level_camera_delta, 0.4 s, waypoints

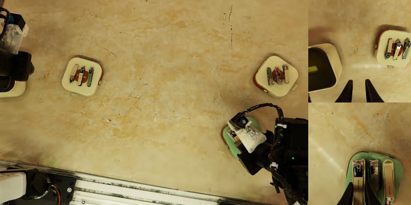R 240 705 15, -23 93 30, 79 -1 62, 17. L -332 628 204, 3 98 18, 99 0 -16, 19. Camera 767, 0 98 18, 100 0 0

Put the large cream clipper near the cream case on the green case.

R500509492502497503483 L500500500500500500501
